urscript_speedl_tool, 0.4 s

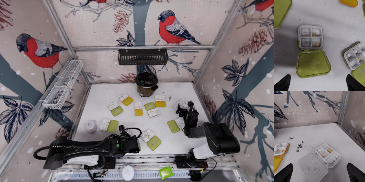R 381 780 489, 17 23 96, 98 1 -18, 91. L -71 802 236, 10 85 51, 96 -22 17, 91. Camera 887, -1 76 65, 100 1 0

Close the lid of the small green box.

speedl(in_tool([0.000, 0.000, 0.000, 0.00, 0.00, 0.00]), a=5) # right
rq_move(0) # right
speedl(in_tool([0.003, -0.002, 0.005, 0.00, 0.00, 0.00]), a=5) # left
rq_move(0) # left
